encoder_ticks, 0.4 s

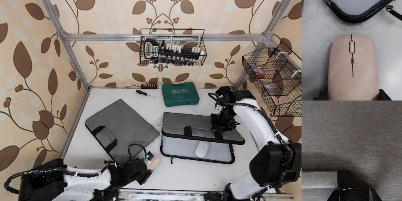R joints 6 93 86 -84 0 13, 281 -273 177, -2 1 -100, -12 -99 -1, 36. L joints -67 69 14 6 -14 -15, 143 73 25, 47 -48 -74, -72 -70 0, 57. Camera -100 30 853, 64 4 -76, 3 -100 -2
2113,3108,3030,1096,2044,2191,36,1285,2835,2206,2111,1886,1875,57

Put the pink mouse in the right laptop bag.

2113,3108,3030,1096,2044,2191,0,1147,2938,2376,2038,1675,1702,52
